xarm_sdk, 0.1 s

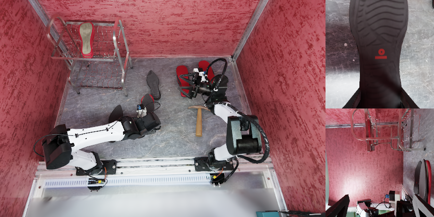R 350 -140 255, 34 94 -1, -2 0 -100, 94. L 186 31 104, 45 -21 -87, 5 -96 26, 50. Camera -148 -24 955, 46 -2 -89, -4 -100 1
right.set_servo_cartesian([349.7, -140.3, 255.4, -90.5, 1.3, -19.8])
right.set_gripper_position(845)
left.set_servo_cartesian([186.2, 31.1, 104.0, 163.4, -25.3, 10.4])
left.set_gripper_position(444)

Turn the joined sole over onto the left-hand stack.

right.set_servo_cartesian([349.7, -140.3, 255.4, -90.4, 1.1, -19.8])
right.set_gripper_position(850)
left.set_servo_cartesian([215.2, -2.8, 172.5, 136.7, -20.9, 27.2])
left.set_gripper_position(308)
